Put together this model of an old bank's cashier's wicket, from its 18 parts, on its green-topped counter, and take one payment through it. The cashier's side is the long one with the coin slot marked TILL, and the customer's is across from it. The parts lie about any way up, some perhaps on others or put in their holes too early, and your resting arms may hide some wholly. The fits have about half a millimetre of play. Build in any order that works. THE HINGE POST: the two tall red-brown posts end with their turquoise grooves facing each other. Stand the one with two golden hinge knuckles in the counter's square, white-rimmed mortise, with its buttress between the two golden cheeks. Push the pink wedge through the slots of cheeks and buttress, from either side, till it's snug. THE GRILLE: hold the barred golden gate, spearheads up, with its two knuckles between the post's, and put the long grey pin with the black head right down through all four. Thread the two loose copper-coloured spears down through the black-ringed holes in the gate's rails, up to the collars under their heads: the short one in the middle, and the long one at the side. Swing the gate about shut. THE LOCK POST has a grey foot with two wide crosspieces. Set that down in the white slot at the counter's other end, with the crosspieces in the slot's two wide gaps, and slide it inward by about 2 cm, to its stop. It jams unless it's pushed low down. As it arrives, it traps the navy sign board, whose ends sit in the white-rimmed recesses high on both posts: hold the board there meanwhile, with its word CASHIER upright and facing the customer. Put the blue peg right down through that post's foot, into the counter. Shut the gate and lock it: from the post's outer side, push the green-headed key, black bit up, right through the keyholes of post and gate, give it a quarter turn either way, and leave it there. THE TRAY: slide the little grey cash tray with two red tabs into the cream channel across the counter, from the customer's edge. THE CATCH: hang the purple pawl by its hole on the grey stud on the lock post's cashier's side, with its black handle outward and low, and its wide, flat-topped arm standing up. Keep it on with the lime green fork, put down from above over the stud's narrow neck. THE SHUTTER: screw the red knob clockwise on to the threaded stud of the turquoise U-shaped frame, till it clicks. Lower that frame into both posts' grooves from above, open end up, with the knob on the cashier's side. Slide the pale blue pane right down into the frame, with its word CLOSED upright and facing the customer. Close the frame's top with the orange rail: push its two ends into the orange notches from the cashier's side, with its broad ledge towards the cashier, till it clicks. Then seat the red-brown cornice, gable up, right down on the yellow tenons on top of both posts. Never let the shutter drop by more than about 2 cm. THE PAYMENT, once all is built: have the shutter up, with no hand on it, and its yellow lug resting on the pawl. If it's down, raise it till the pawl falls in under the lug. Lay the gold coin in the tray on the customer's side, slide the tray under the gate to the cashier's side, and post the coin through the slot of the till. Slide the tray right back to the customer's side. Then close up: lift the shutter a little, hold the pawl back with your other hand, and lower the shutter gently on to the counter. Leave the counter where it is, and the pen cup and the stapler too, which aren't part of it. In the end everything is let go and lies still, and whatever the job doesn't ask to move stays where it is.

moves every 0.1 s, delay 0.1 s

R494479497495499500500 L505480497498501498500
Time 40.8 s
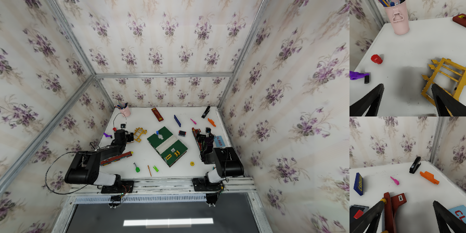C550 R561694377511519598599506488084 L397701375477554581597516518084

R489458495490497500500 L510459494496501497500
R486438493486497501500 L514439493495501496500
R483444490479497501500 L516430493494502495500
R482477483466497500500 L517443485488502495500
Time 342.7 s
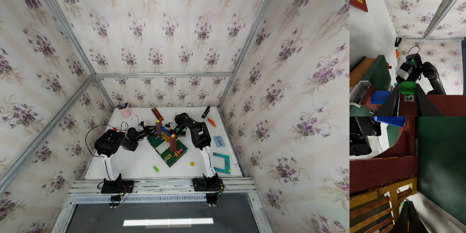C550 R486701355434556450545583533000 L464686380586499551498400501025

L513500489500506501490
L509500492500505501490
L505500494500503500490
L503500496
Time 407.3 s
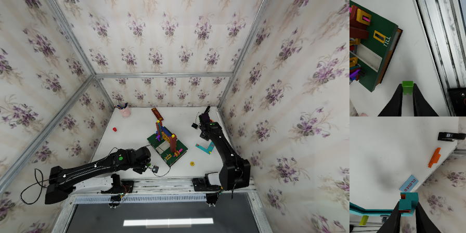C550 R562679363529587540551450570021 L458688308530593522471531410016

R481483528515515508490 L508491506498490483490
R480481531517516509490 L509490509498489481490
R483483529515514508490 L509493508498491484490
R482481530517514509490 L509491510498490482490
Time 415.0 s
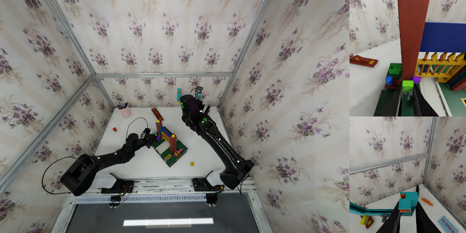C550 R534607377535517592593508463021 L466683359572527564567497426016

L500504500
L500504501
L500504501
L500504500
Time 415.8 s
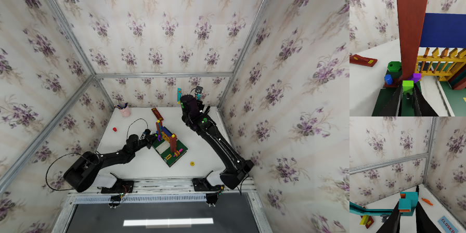C550 R534607377535517592593508464021 L466685359572526564567497426016

L500503500
L500503500
L500503500
L499503500
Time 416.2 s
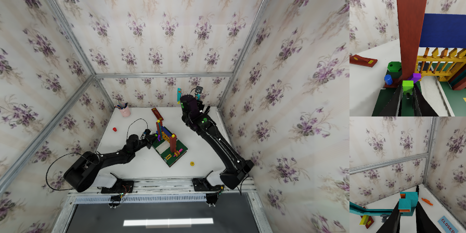C550 R534607377535517592593508464021 L466685359572526564567497426016

L499503500
L499503500
L500503500
L500503500
L500503500
L500503500
L500503500499499501528
L500503500499499501528
L499502500500499501522
L500497500
L500494500
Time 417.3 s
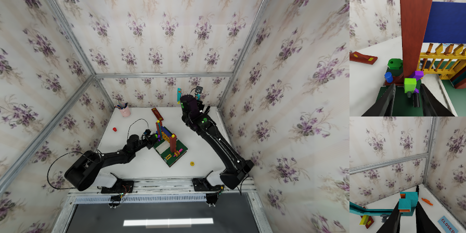C550 R534607377535517592593508464021 L465687360571529564568497427042

L501494500
L501494500
L501494500
L492490493
L484486486
L479483482503501500509
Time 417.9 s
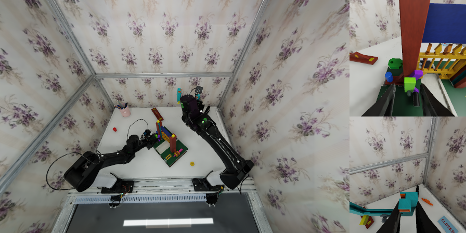C550 R534607377535517592593508464021 L465686358571527565568498427042

L479484483504501502509
L489480488507503506505
L498475492510503510500
L503468496514503513500
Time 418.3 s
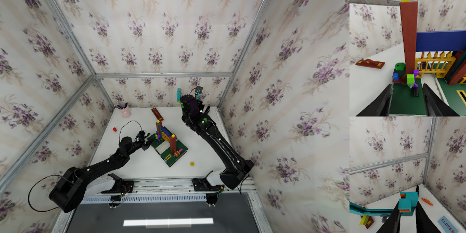C550 R534607377535517592593508464021 L459677354570521568568506427051

L504460501518502514500
L505458503519501515500
L504460503519499516500
L504462504519499516500
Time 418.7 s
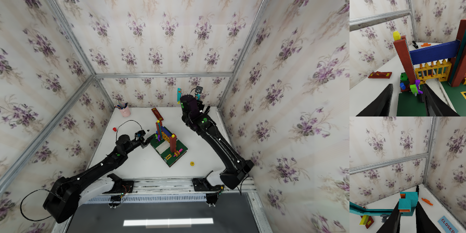C550 R534607377535517592593508464021 L460664353570517569564528428051

L503462504520498516500
L504462506520497516500
L506461506521497516500
L507460507521497515500
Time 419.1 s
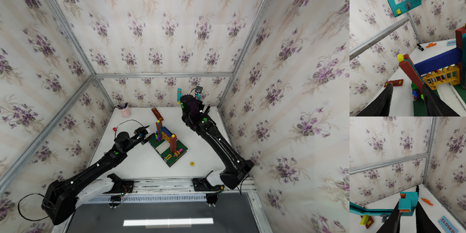C550 R534607377535517592593508464021 L463651354568512573557554438051

L508461509521497515500
L511464511521496516500
L513466512521496516500
L515466513521495516500
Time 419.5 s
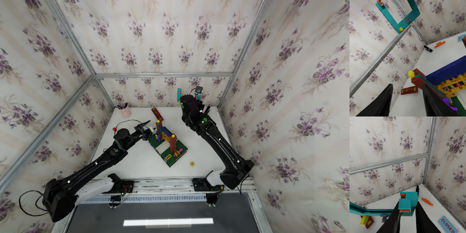C550 R534607377535517592593508464021 L466640357565505575548574453051

L516465515521495516500
L520464516521495515500
L522464517522494515500
L526466517522494514500
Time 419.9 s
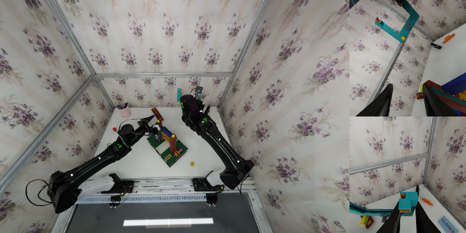C550 R534607377535517592593508464021 L473632361563501578535589470051

L528466518523494514500
L531468519523493513500
L534469519523493513500
L523475514517494509500
